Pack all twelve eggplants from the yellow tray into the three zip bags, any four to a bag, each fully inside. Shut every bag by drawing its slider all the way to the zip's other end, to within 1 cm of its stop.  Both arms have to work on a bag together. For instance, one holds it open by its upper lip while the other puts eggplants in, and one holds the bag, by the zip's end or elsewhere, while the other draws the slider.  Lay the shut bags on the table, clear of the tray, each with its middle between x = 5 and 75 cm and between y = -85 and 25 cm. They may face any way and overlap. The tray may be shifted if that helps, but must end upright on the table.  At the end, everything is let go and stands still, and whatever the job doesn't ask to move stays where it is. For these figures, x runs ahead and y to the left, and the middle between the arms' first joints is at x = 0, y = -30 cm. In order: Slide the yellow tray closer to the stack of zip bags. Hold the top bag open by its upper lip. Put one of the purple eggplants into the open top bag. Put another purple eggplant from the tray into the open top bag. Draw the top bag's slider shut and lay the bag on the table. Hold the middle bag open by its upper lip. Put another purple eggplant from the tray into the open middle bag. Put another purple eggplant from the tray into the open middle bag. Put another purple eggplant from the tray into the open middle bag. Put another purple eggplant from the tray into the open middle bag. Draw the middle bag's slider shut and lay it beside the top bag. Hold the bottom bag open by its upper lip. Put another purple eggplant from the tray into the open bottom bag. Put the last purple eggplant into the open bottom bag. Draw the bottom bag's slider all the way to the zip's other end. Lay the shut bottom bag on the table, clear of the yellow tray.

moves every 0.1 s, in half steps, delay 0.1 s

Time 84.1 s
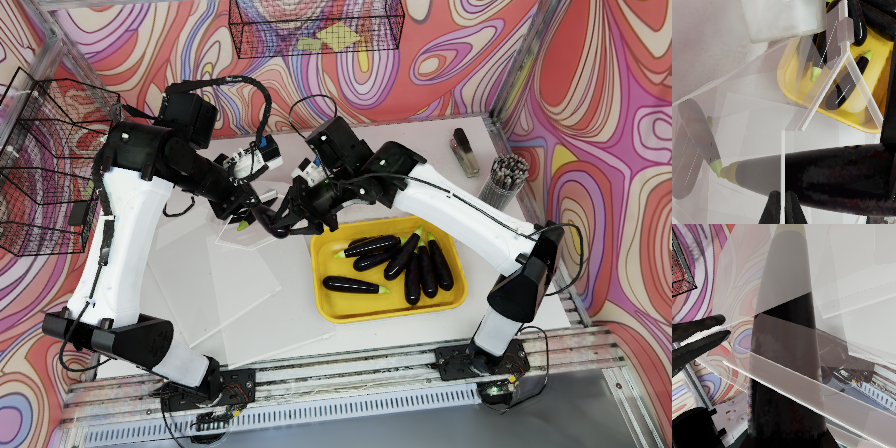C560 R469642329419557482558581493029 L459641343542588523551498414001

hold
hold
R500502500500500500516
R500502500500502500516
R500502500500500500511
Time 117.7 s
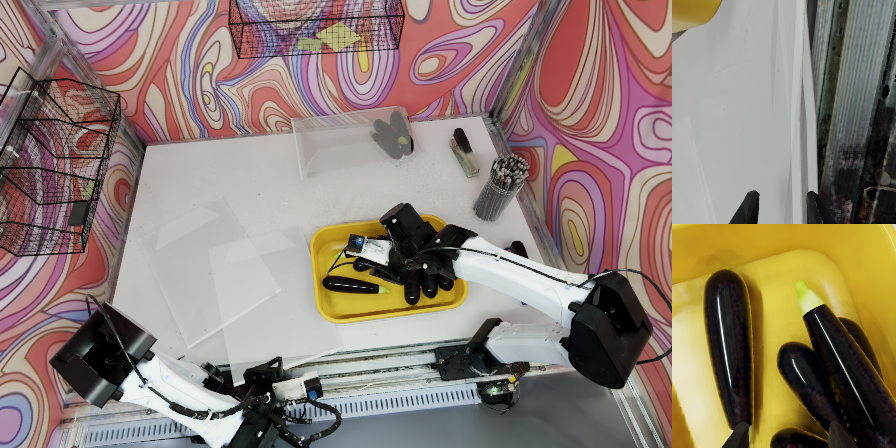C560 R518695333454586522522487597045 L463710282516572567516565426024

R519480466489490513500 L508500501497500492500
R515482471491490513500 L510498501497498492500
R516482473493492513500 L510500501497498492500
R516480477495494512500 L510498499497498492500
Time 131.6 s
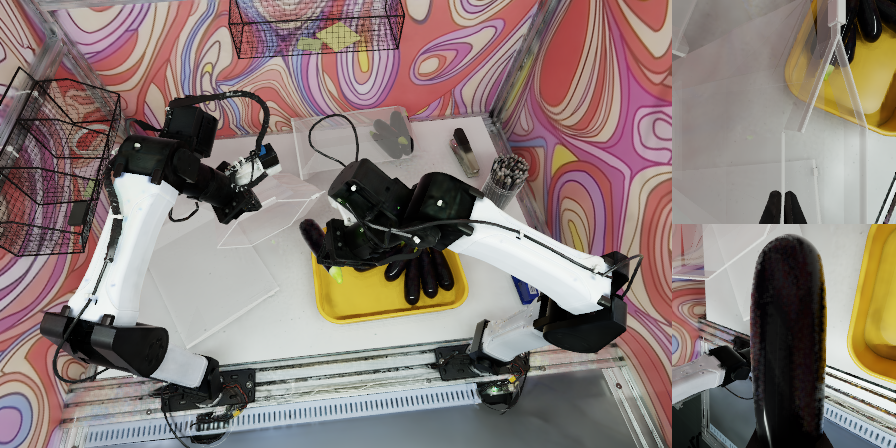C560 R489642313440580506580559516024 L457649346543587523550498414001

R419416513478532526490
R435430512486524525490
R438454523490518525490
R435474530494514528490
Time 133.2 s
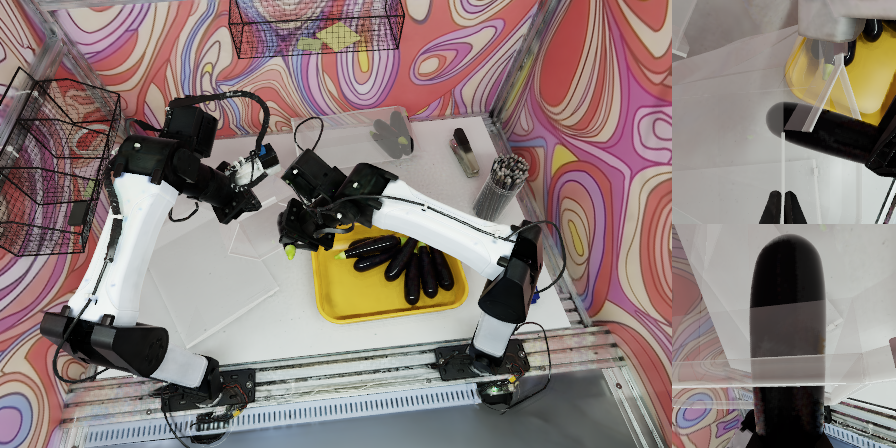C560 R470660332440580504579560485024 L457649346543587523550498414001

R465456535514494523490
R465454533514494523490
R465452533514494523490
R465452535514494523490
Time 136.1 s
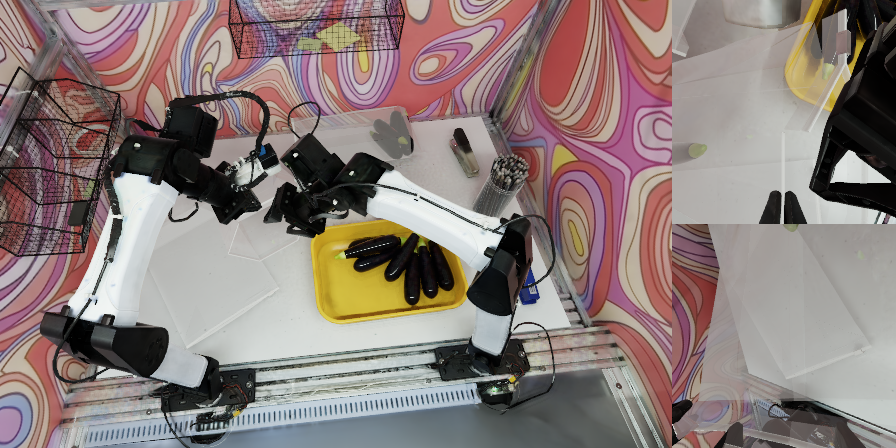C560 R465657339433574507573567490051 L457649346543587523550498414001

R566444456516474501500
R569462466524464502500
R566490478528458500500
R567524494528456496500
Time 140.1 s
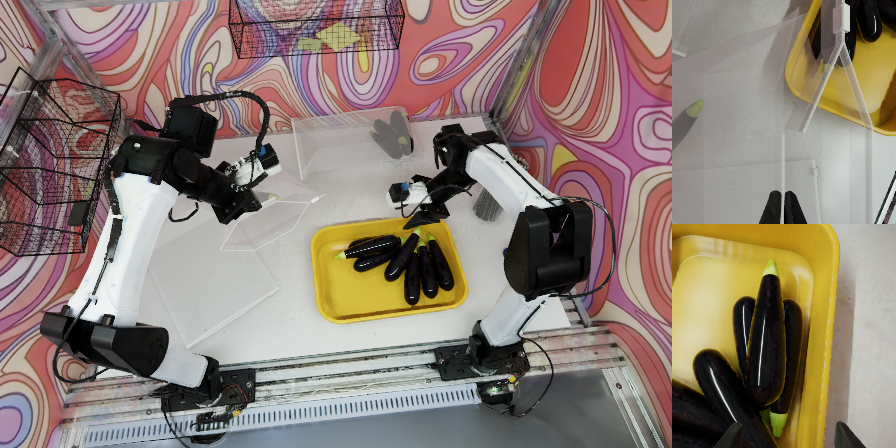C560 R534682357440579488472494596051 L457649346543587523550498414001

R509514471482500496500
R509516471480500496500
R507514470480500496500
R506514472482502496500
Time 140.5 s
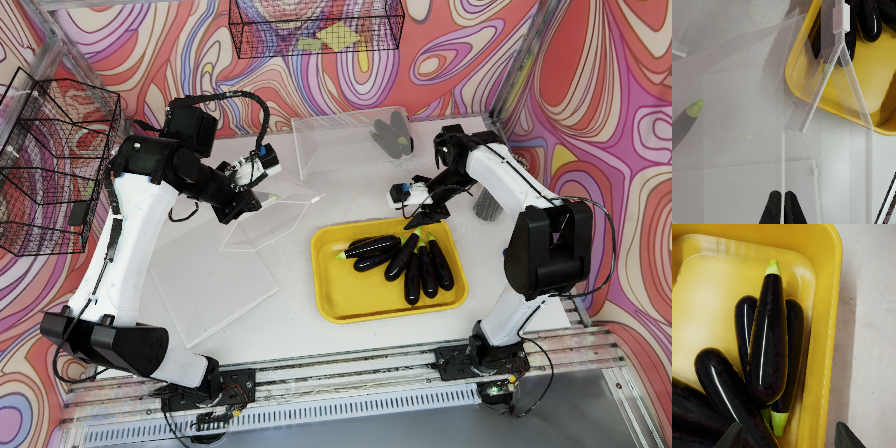C560 R534683357441579487472495596051 L457649346543587523550498414001

R504510478486502497500
R503506486492502499500
R501502494
hold
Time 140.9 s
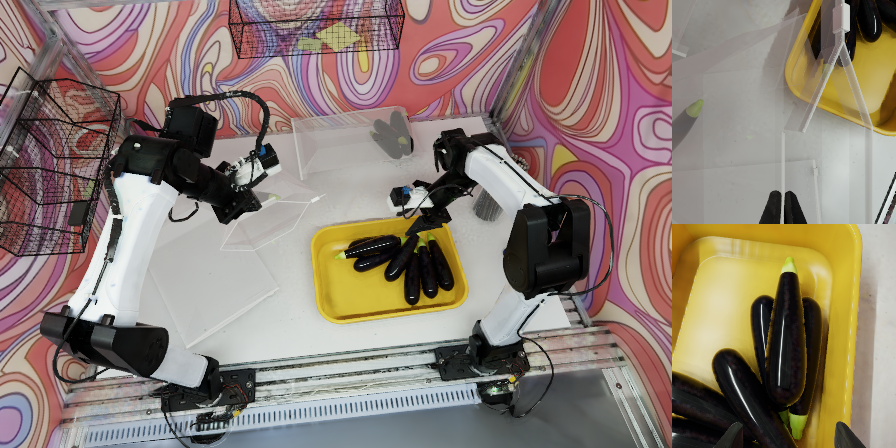C560 R535684354442579482472501596051 L457649346543587523550498414001

hold
hold
hold
R490522505504504498500 L500498496
R479544508508510499500 L503494494
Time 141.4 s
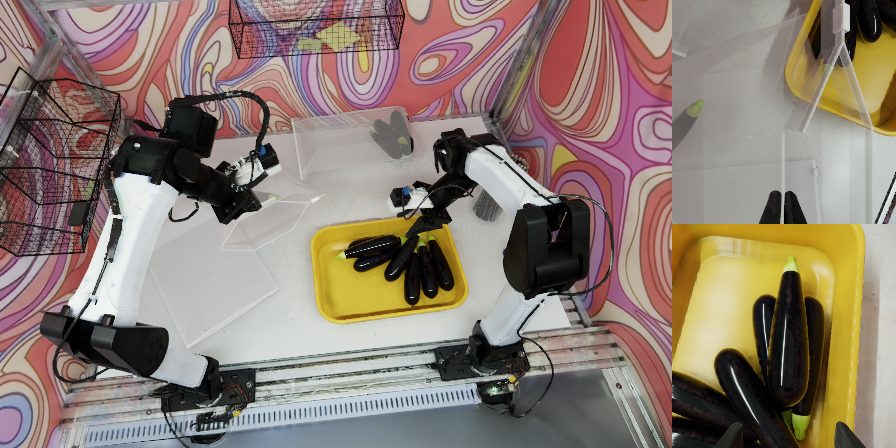C560 R535685353442579481472502596051 L457649346543587523550498414001

R472564504508510497500 L503492492
R463562505512508497500 L505490490
R469534513516506499500 L503490490
R470524517516504501500 L503488490
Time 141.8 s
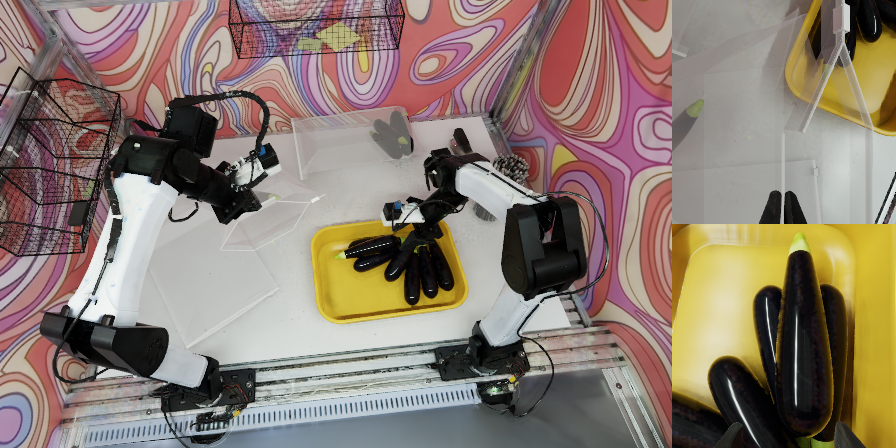C560 R532697350443580480476507597051 L457649346543587523550498414001

R472518518516502501500 L503488490
R473520512514500501500 L503488488
R479512510512500501500 L503488488
R483510511510500501500 L503488488
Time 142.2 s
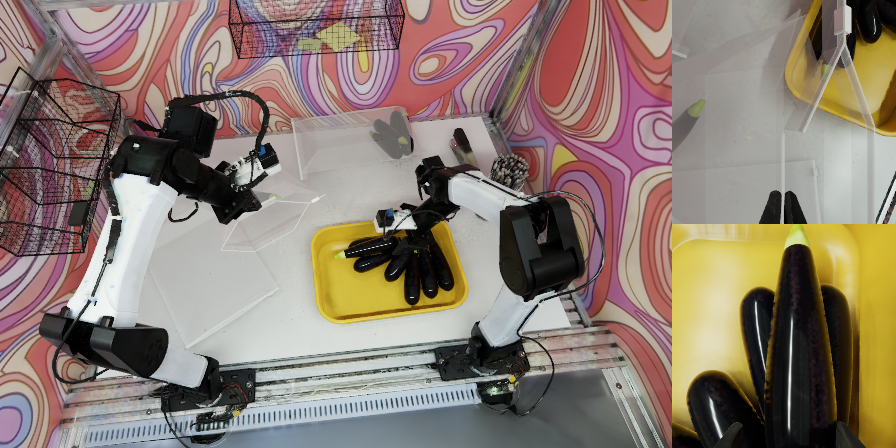C560 R529701350443580483478505597051 L457648346543587524550498414001

R483510509510498501500 L503488490
R482514504508498501500 L503488490
R484514505506498501500 L503490490
R483514507506498501500 L501490490
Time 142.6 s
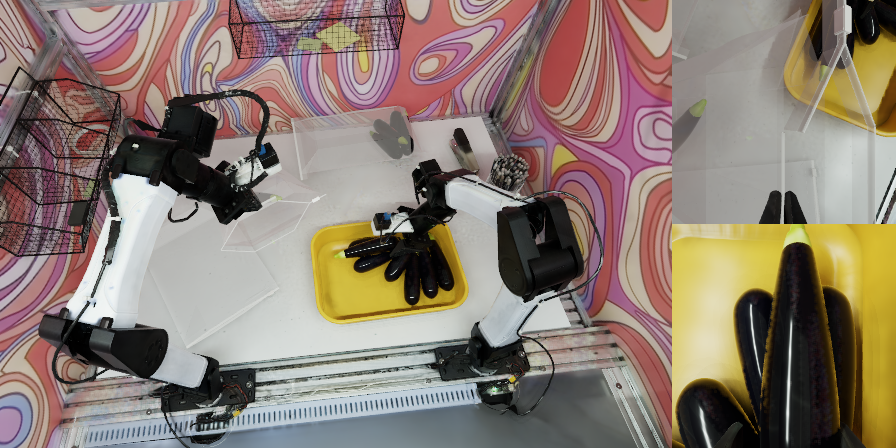C560 R528704350443580484478504597051 L457648345543587524550498414001

R484516505 L501490490
R484518503 L501490490
R488514503 L501492492
R489508507 L499498494
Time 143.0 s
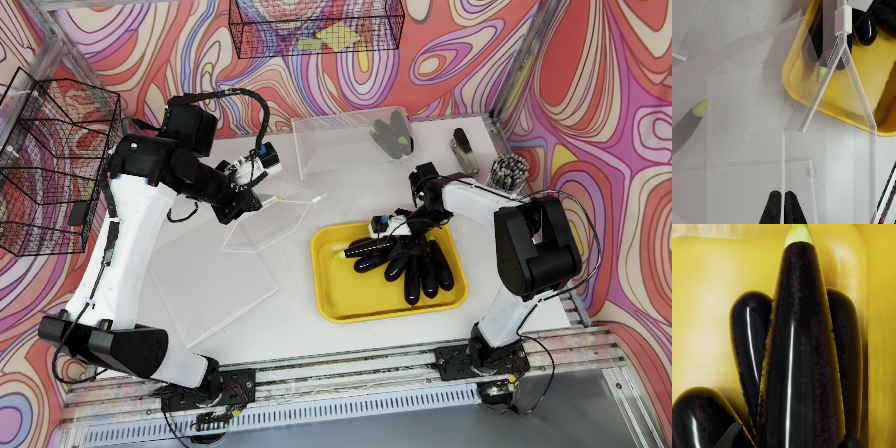C560 R526706349443580484478503597051 L458647345544587524550498414001

R491504507
R492504505
R492504505
R492502505
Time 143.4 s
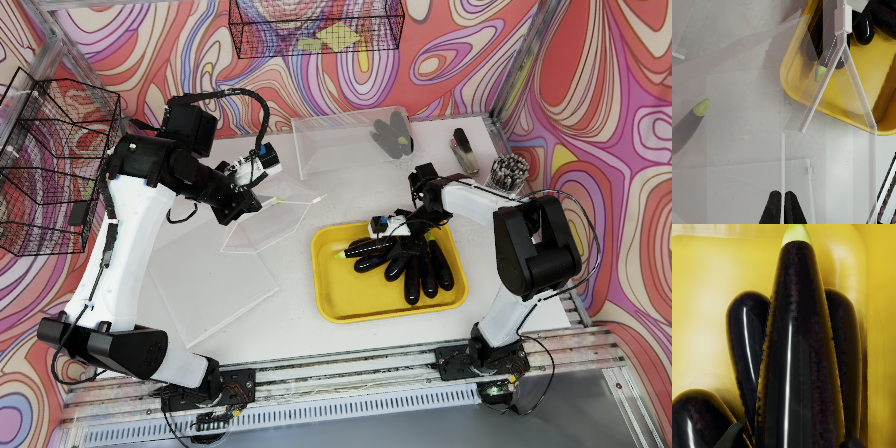C560 R526706349442580485478503597051 L458646344543587523551498414001

R494502503
R496502504
R498502504
hold
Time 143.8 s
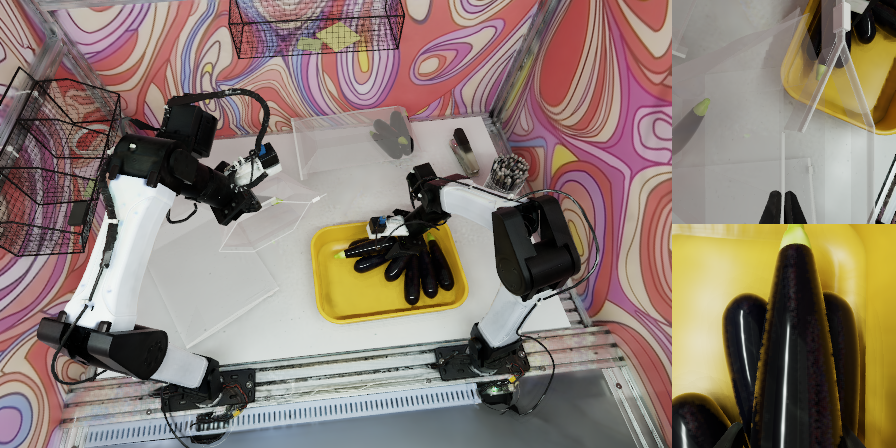C560 R525706350443581485477502597051 L458646344543587524551498414001

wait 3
R504488502
R506476505
R506476503
R504478504
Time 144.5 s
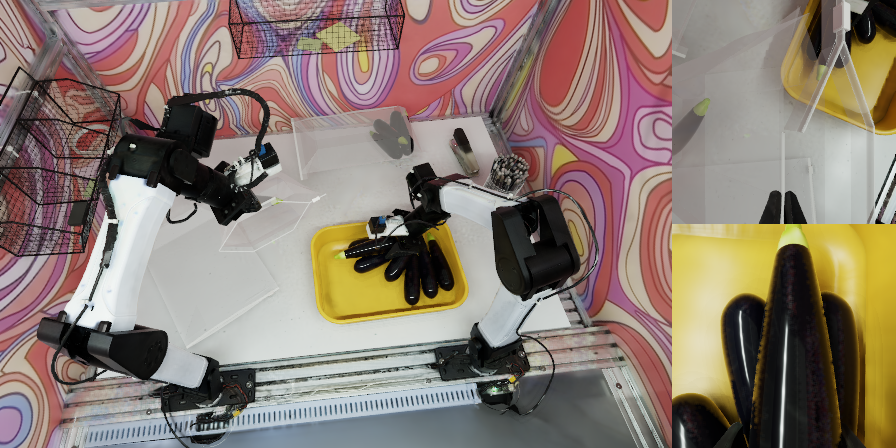C560 R525706350443581485477502597051 L458646344543587524551498414001

R504482504
R504482504
R503482506
R501482506
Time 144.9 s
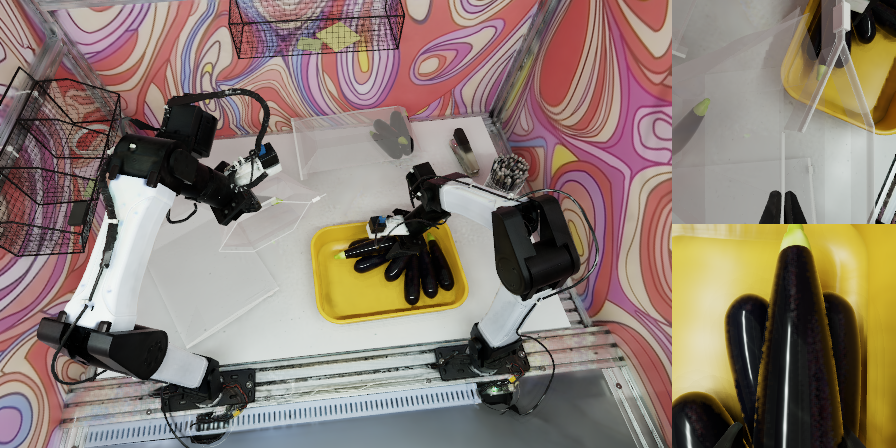C560 R525706349443581484477503597051 L458646344543587524551498414001

R501484506
R502486504
R502488502
R500490502
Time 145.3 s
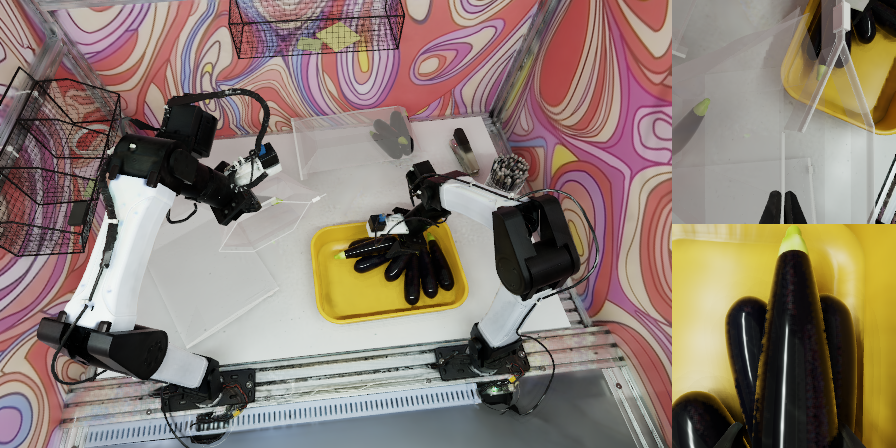C560 R525705350443581484477503597051 L458646344543587524551498414001

R500492502
R500496504
hold
hold
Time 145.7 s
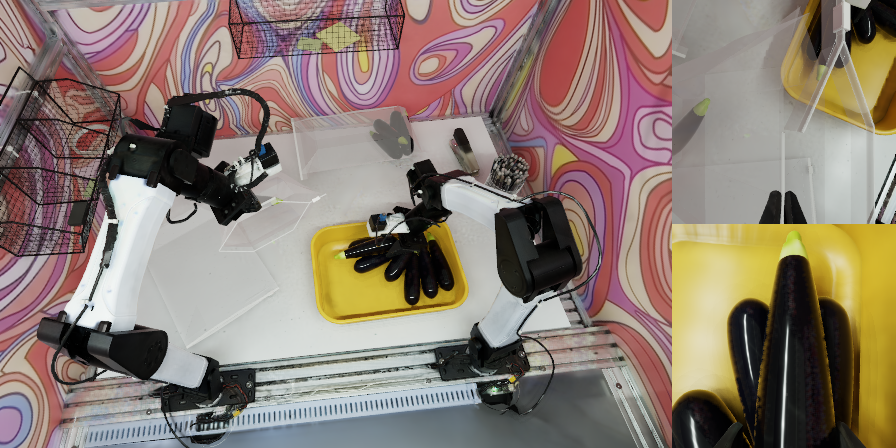C560 R525703350443581485477502597051 L458646344543587524551498414001

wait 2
R500500500500500500470
R500500500500500500470
R498500500500500500484
R500500500500500500487
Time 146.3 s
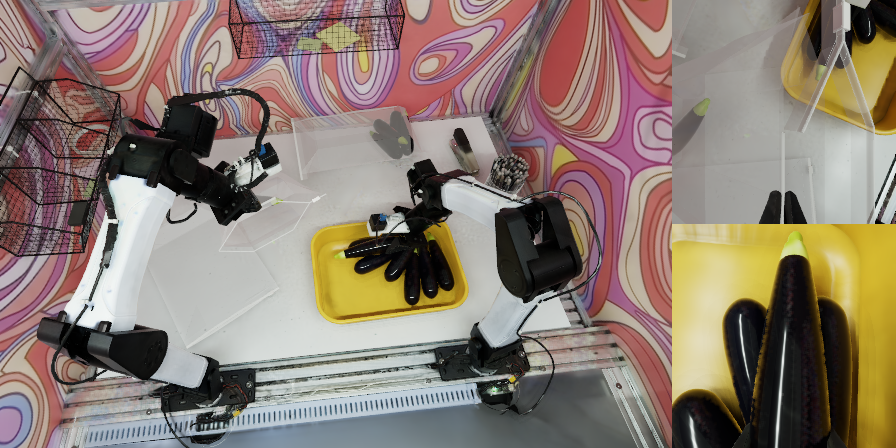C560 R526703350443581485477502597035 L458646344543587524551498414001

R500500500500500500487
R500500500498500500487
hold
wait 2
R500504496
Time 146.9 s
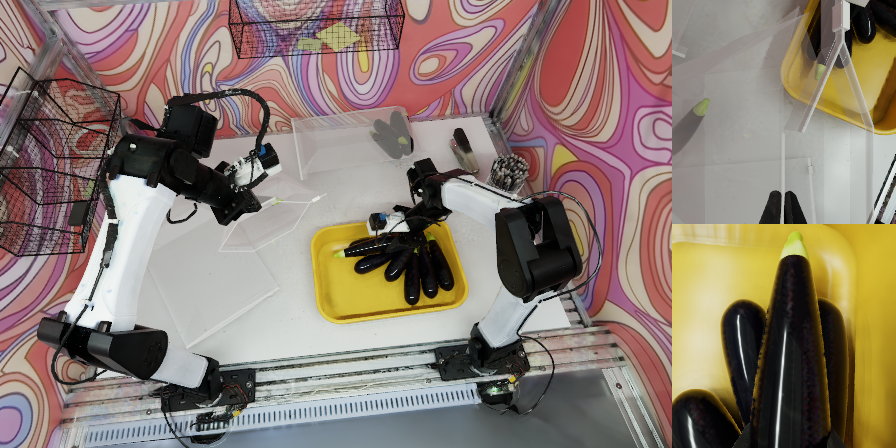C560 R525703350443581485477501597035 L458646344543587523551498414001

R503480488492502499490
R506456478486504497490
R504422472480514498490
R501396466476522498490
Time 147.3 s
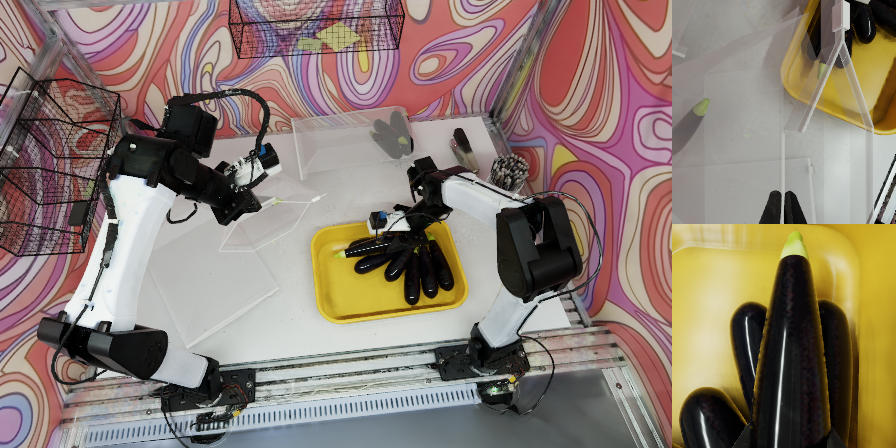C560 R526700349444581483477505597035 L458646344543587523551498414001

R498384450472534500490
R493384437466542501490
R491394421460546500490
R481398416456548500490
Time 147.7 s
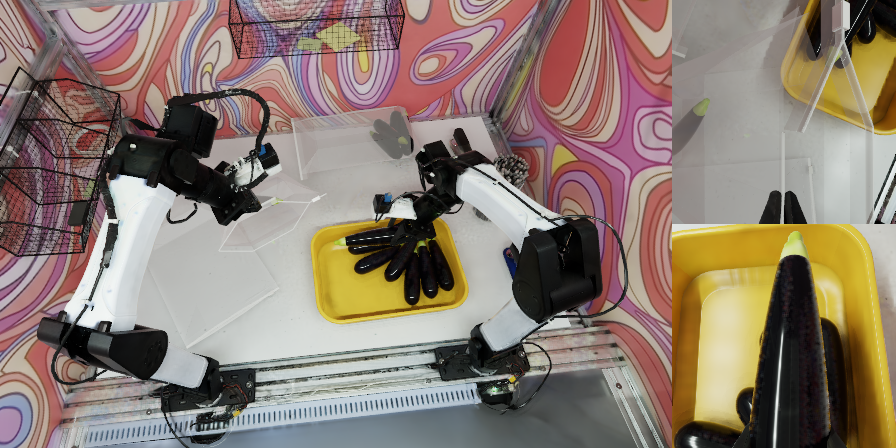C560 R526683345441580486492512599035 L458646344543587523551498414001

R473402415456548502490
R469404419456550502490
R464408425456552502490
R460412430458552500490
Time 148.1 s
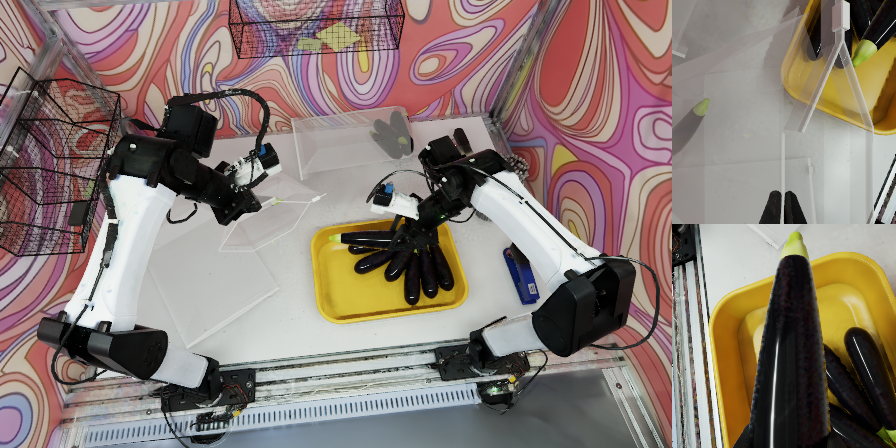C560 R523667333438577486513527595035 L458646344543587524551498414001

R457418438458552500490
R457422444460554500490
R456426452460554498490
R455430460464554497490
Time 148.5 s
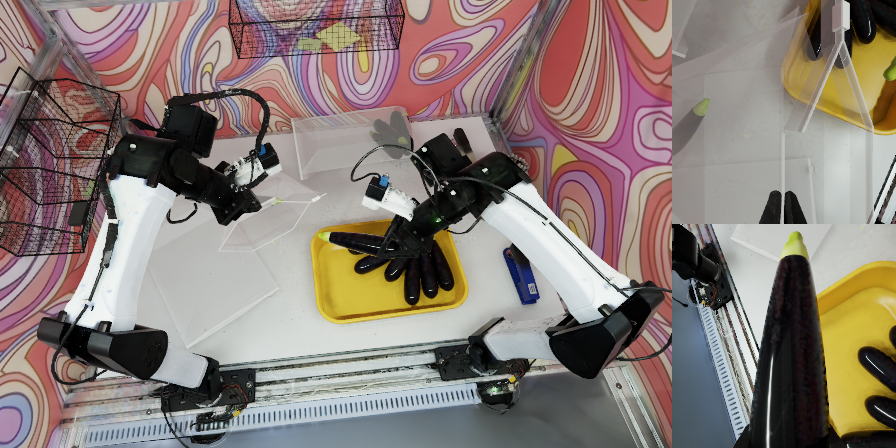C560 R516653322435574486531543584035 L458646344543587524551498414001

R453434468466554497490
R452438474466556495490
R450442480468554495490
R445444485468554497490
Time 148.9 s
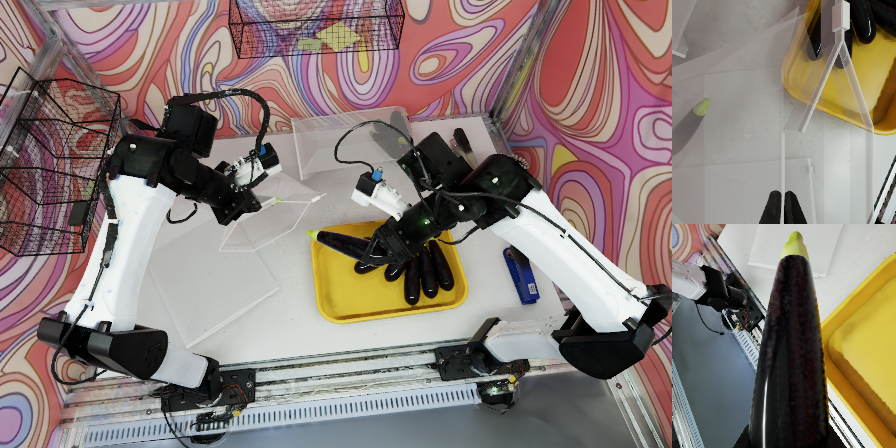C560 R509642314433573488548555568035 L458646344543587524551498414001

R440456493468554495490
R436462496468552493490
R432464502470552495490
R429464506472552496490
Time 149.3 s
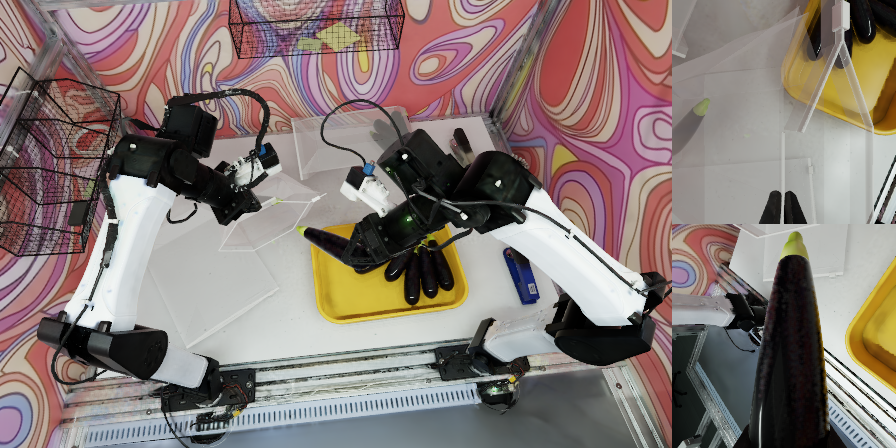C560 R501633309432573490561563548035 L458646344543587524551498414001

R423470513474550500490
R416474519476548502490
R419502531480540504490
R420524543485534507490
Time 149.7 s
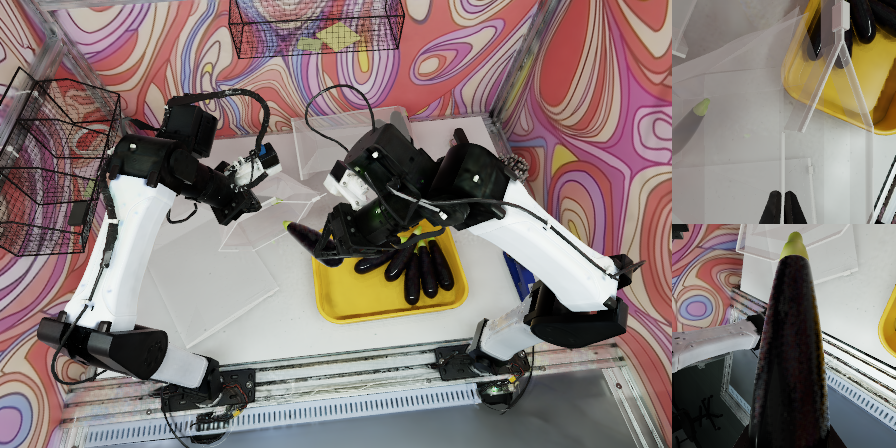C560 R490628309432573493569567526035 L458646344543587524551498414001

R433550550493522505490
R441566555499514506490
R447570558503508506490
R440564565505506508490
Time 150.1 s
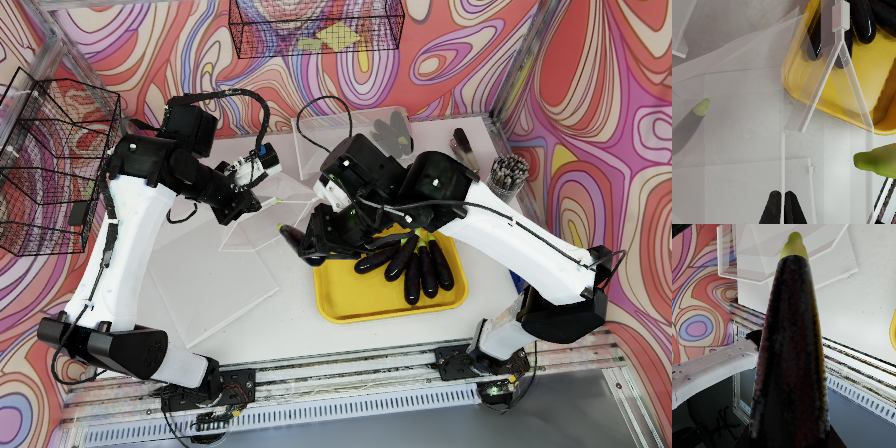C560 R484637313433574494573567515035 L458646344543587524551498414001

R434552564507504511490
R430546562507502509490
R444534545507500509490
R450526540507498509490
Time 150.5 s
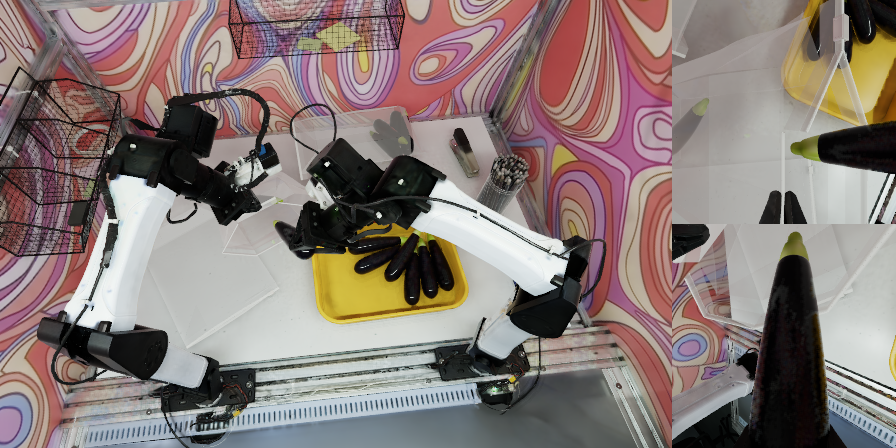C560 R478646321434575496574566512035 L458646344543587524551498414001

R455520536507498509490
R454520538507500507490
R455522536505500507490
R459512533507500507490
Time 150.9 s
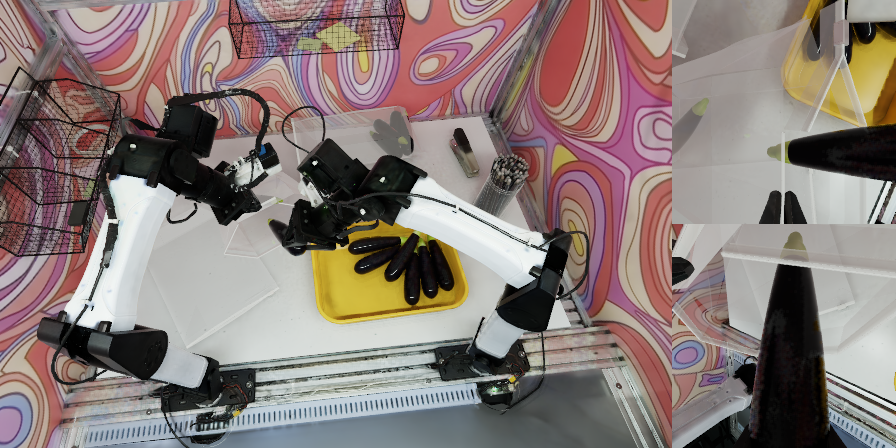C560 R474650324434575495574566512035 L458646344543587524551498414001

R461502531509500509490
R463496529509500511490
R465498529509500511490
R465502529507500509490
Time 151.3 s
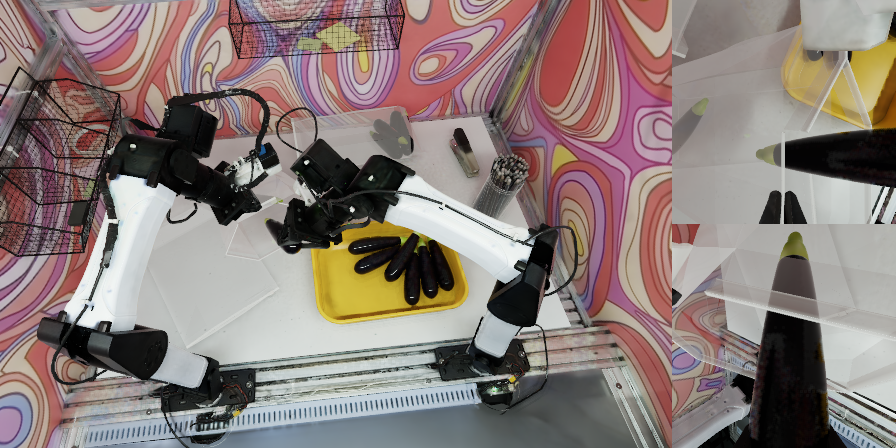C560 R472652326434575495575566512035 L458646344543587524551498414001

R466502527507500509490
R468500523507500509490
R474496520507500509490
R476494518509500509490
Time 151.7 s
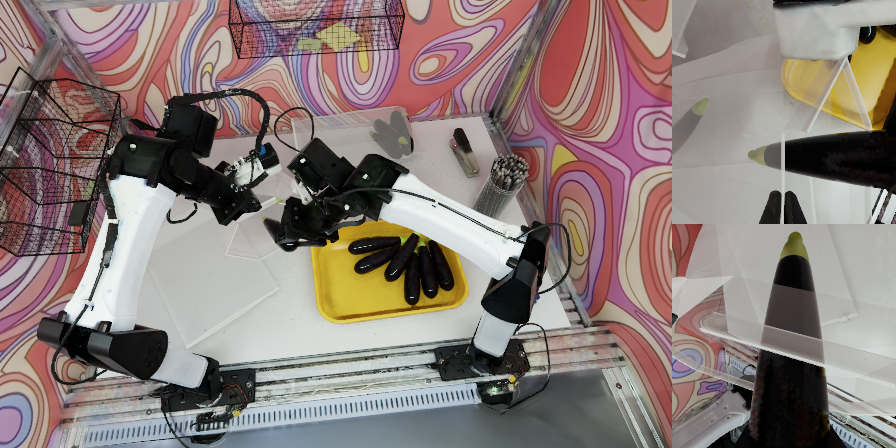C560 R470654328434575495575566512035 L458646344543587524551498414001

R476494518509500509490
R476494518507500509490
R476494518507500507490
R481496514507500507490
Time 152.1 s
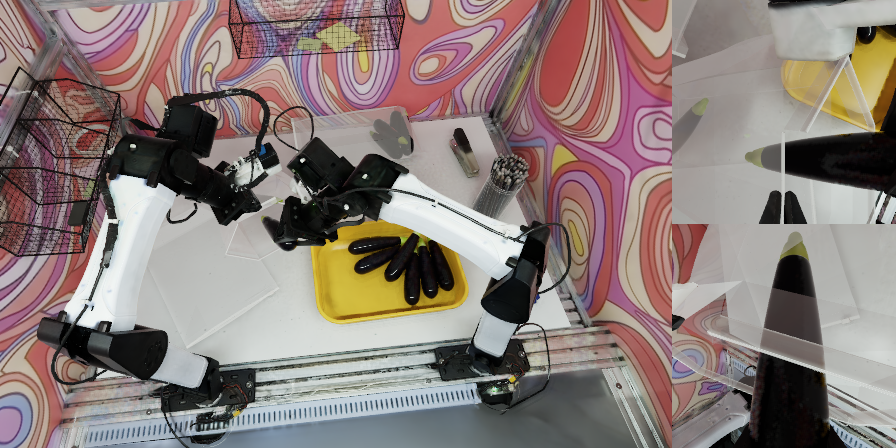C560 R469653328434575495574566512035 L458646344543587524551498414001

R487498511506500505490
R493498505
R500502504
R502504502
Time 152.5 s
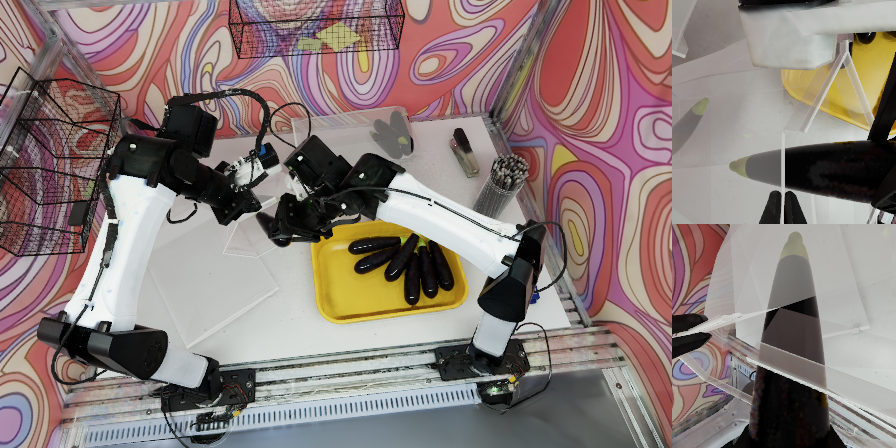C560 R467652330431572497571568514035 L458646344543587524551498414001

R502506500
R502504500
R502504500
R502504500
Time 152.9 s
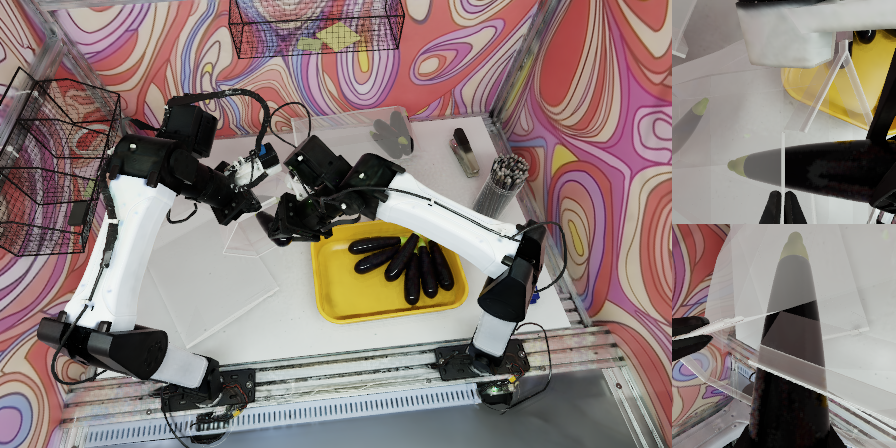C560 R467652330431573498572568514035 L458646344543587524551498414001

R502504498
R502504498
R502504498
R502504498
R502504498
R502504498
R502504498
R502504498
R502504498
R502504498
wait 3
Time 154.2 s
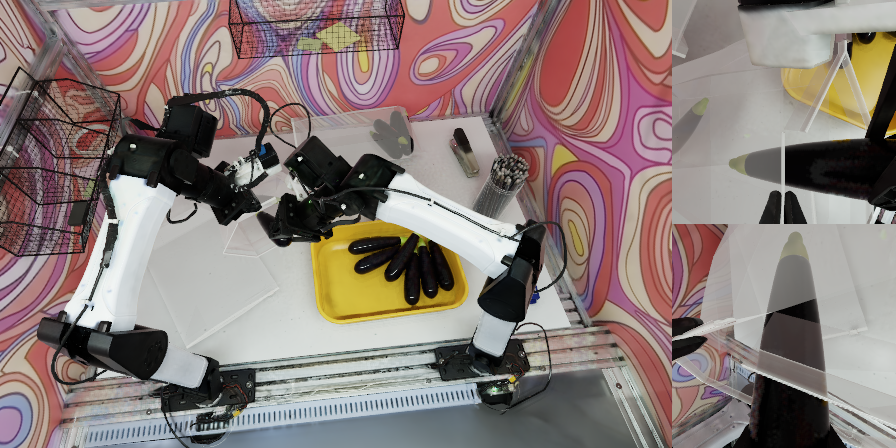C560 R467653330432573498572568514035 L458646344543587524551498414001

hold
R500500500500500500516
R500498500500500500516
R500498500500500500512
hold
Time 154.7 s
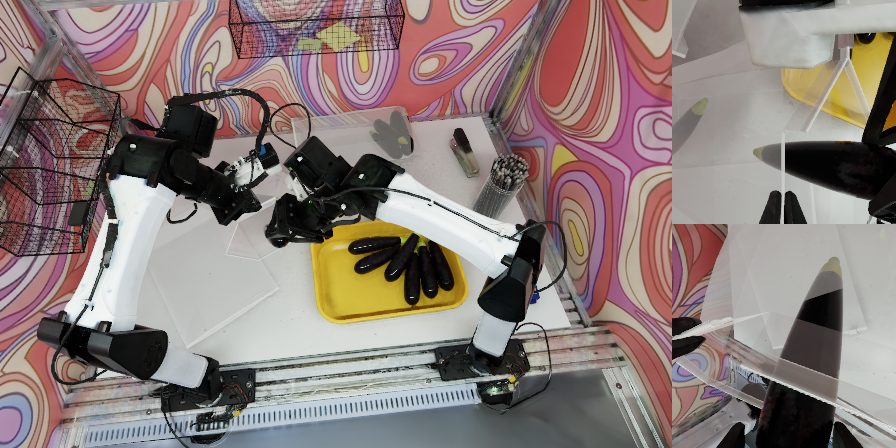C560 R467653330432573497572568514049 L458646344543587524551498414001

hold
hold
R525486490500502496500
R550472482499506492500
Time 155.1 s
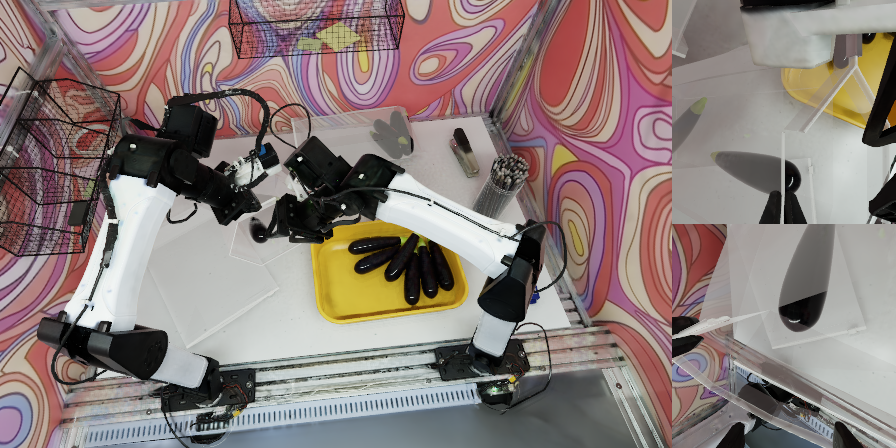C560 R468653330432573497573567514050 L458646344543587524551498414001

R548470482501504494500
R564458482507514493500
R575452487513524489500
R585476491516534483500
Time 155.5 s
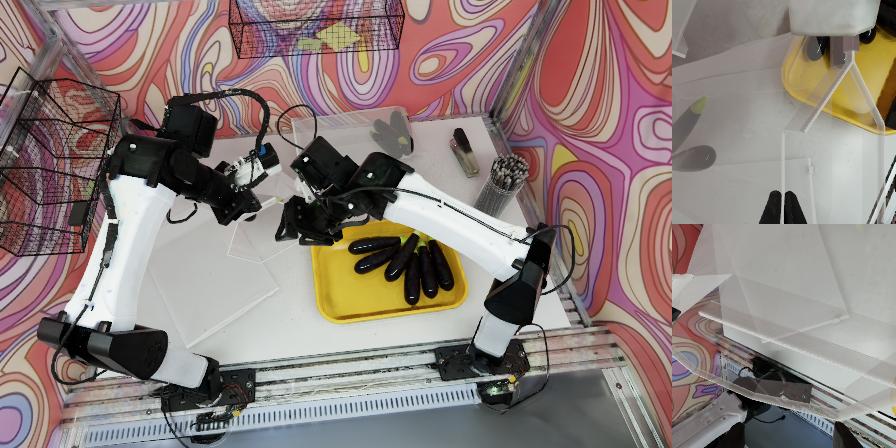C560 R474652328436577499577563512050 L458646344543587524551498414001

R585502497516538477500
R581534497515540471500
R574548502515542469500
R574552504517544469500
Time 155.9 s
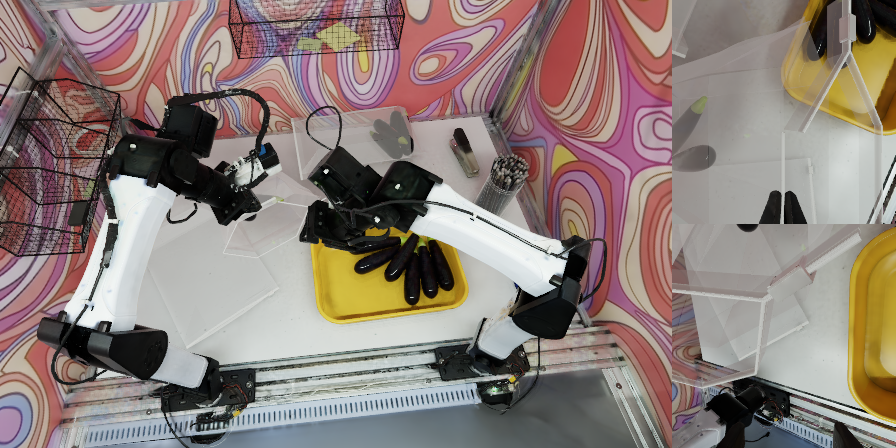C560 R485654327447584514585553503050 L458646344543587524551498414001

R574548506519546472500
R574542508520546474500
R573542510520546476500
R573544510520544474500
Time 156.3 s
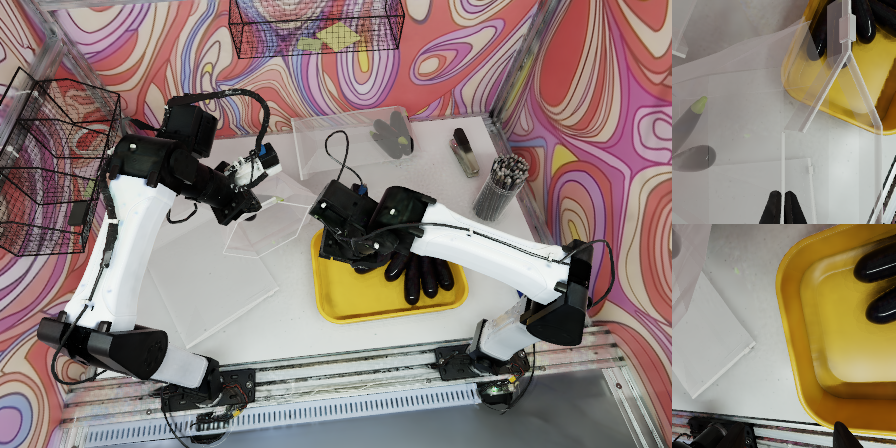C560 R495665327467590528592537490050 L458646344543587524551498414001

R574544508518544474500
R572544506518542474500
R572544506520542474500
R574546504521542472500
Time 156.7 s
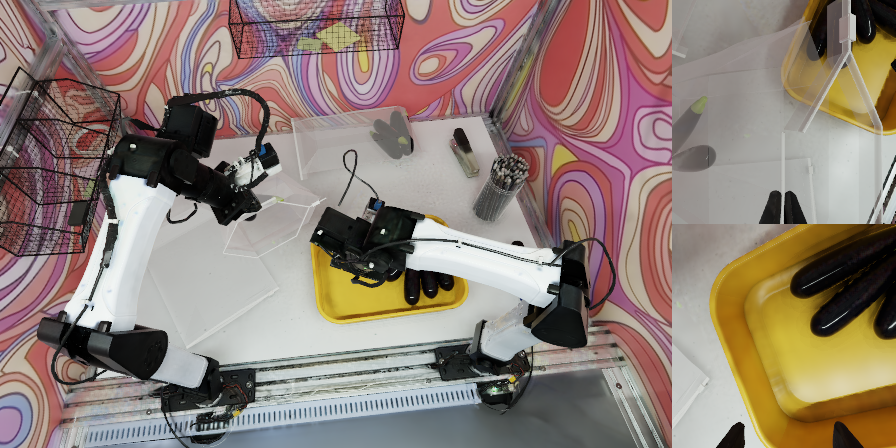C560 R504675327487592538594524475050 L458646344543587524551498414001

R576548505521542470500
R574548504519540470500
R568546504517536469500
R560538503514530473500
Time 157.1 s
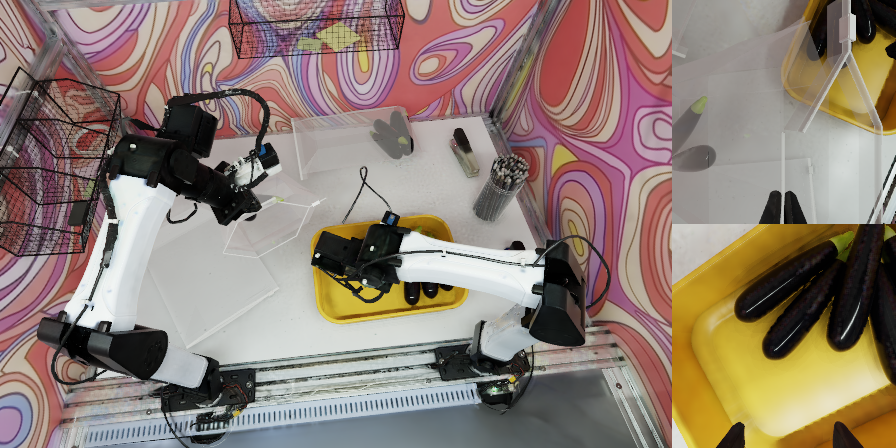C560 R513683327506589544591513460050 L458646344543587524551498414001

R544518504514520481500
R540514502512516483500
R538512501512514483500
R538516499510514481500
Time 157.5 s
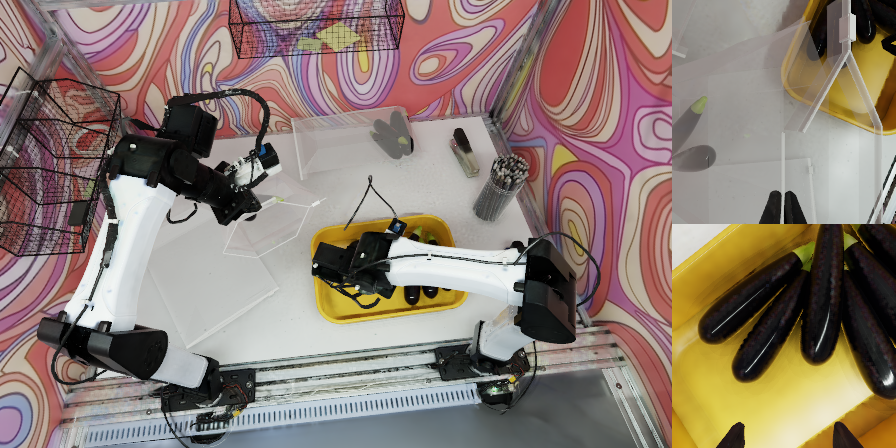C560 R518688328517587546587509452050 L458646344543587524551498414001

R538514499508512481500
R534510497508510483500
R534508497508510483500
R536508497508508483500
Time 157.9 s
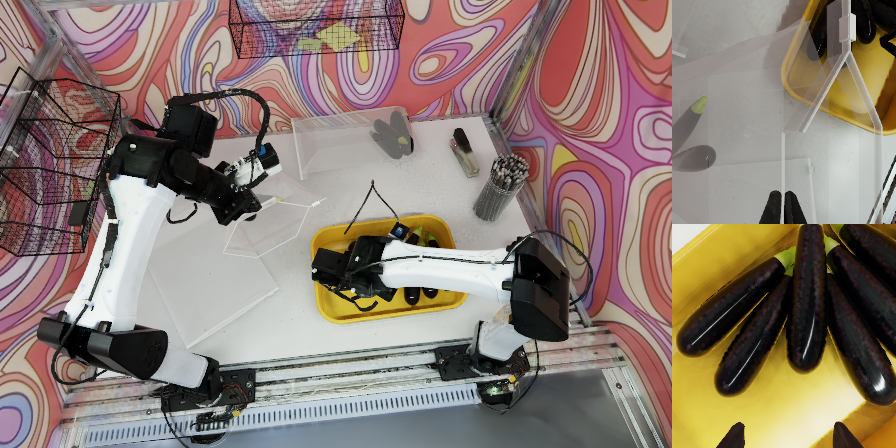C560 R520691328523586546585505447050 L458646344543587524551498414001

R536508497508508483500
R532504499507506485500
R526498498507504487500
R522496498505502488500
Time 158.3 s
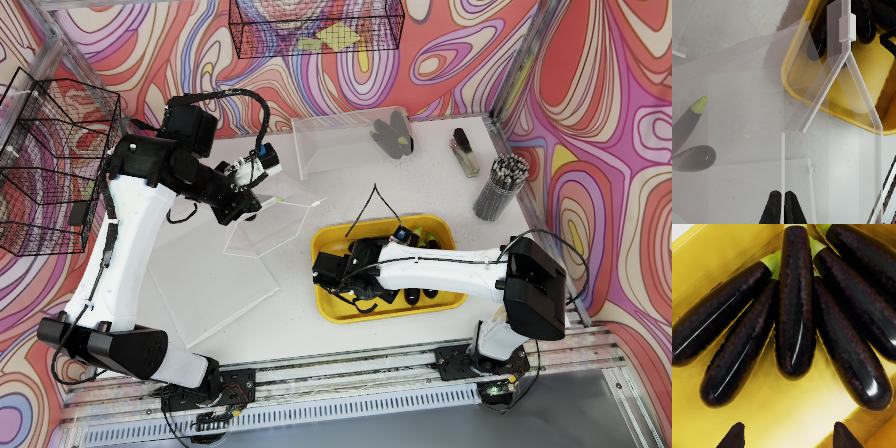C560 R522693327527584546583504445050 L458646344543587524551498414001

R522496498505502488500
R522496498505502488500
R522496498505502488500
R520496498503500488500
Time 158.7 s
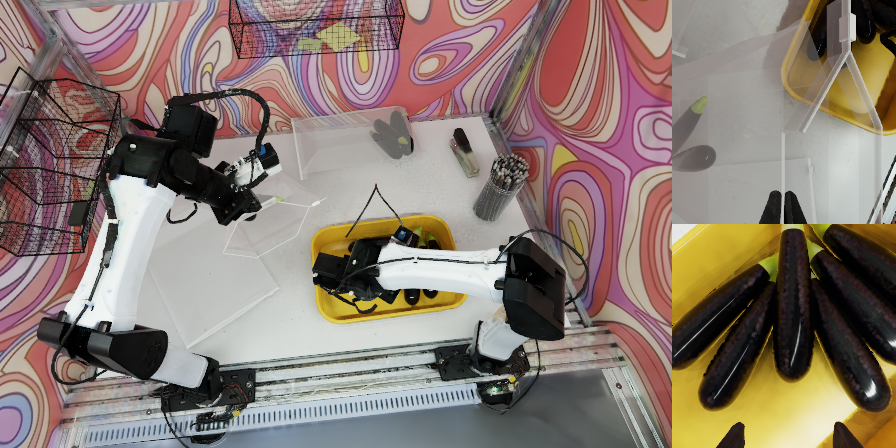C560 R523692327528584547583503444050 L458646344543587524551498414001

R514498499503500492500
R508498501
hold
hold
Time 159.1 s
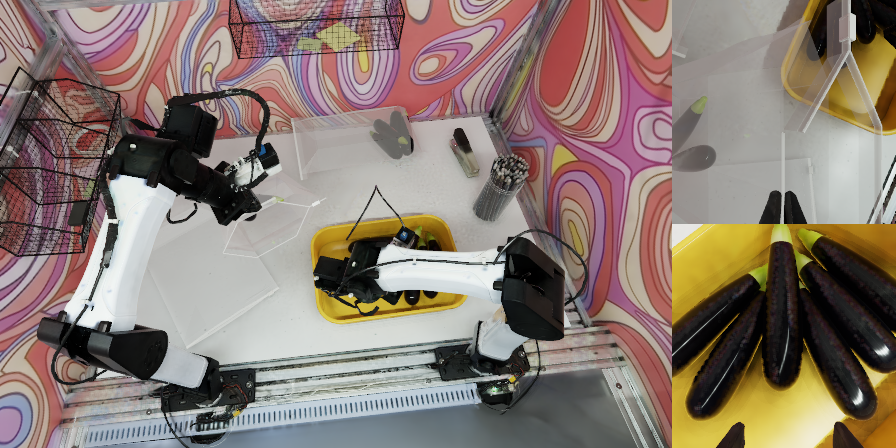C560 R525692327532582548583501444050 L458646344543587524551498414001

hold
hold
R495524510499502494500 L502498498
R494546522495504486500 L502496496
R495570532494504481500 L502494496
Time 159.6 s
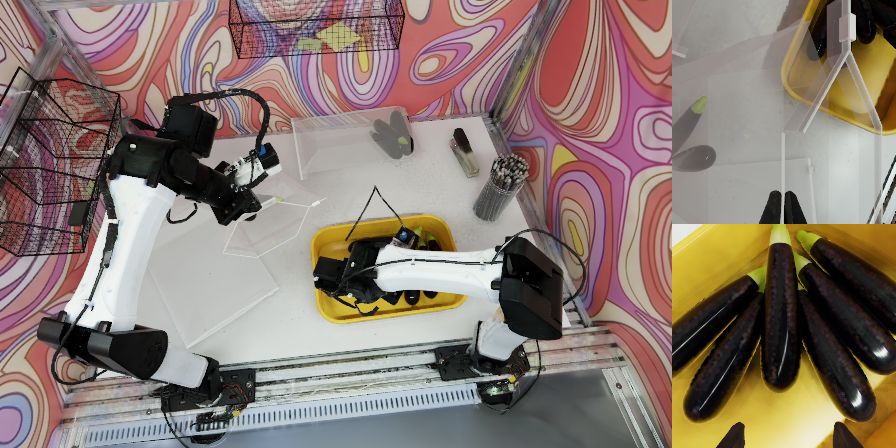C560 R525694327534581548583498444050 L458646344543587524551498414001

R495572538495506486500 L503492494
R493548534499504494500 L503492494
R498538528 L503490494
R502534524 L503488494
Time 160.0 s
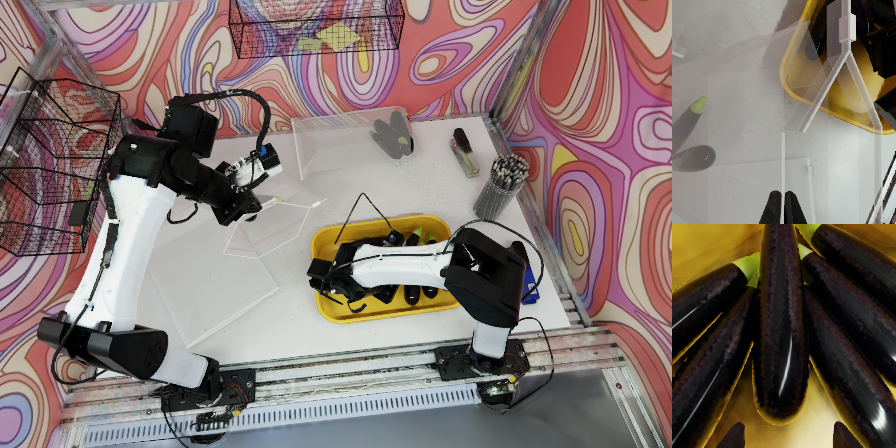C560 R526704331545578544580487441050 L458647344543587523550498414001

R506536523 L502486496
R502528520 L502488496
R500524518 L500488498
R501520516500498502500 L500490498
